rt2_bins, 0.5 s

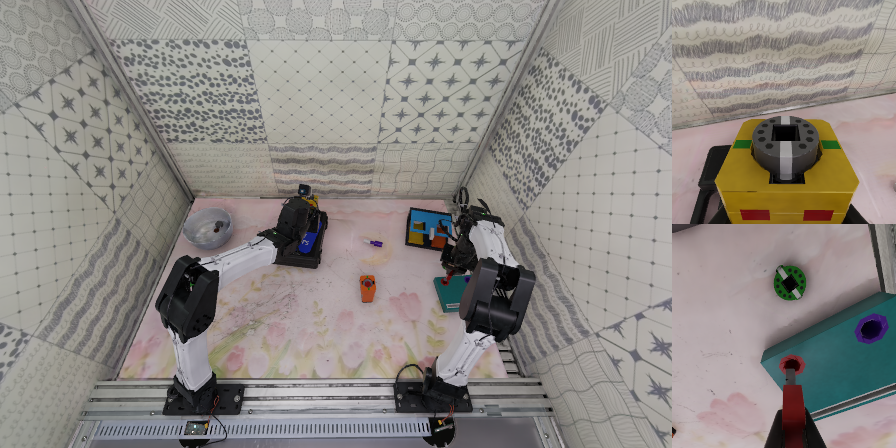R 329 -417 96, 0 0 -100, -44 -90 0, 11. L 508 42 193, 90 -16 -40, -19 -98 -4, 52. Camera -106 -40 878, 63 -1 -78, -1 -100 1

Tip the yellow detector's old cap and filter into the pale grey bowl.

0 128 128 127 128 129 128 255 149 178 122 132 133 175 145
